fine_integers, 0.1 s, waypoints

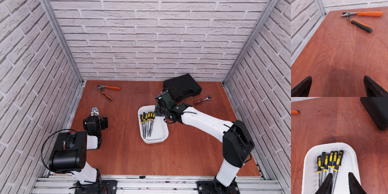R 386 -25 144, 62 19 -76, 7 -98 -19, 25. L 371 373 55, 83 30 -47, 24 -95 -19, 85. Camera -118 66 886, 63 0 -78, 0 -100 1
38645,-2477,14442,-27696,27,-9845,2470,37087,37337,5541,-24686,-1650,-14179,8520

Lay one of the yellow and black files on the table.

36635,-86,11442,-30045,1283,-6103,2572,37091,37340,5553,-24682,-1652,-14184,8520
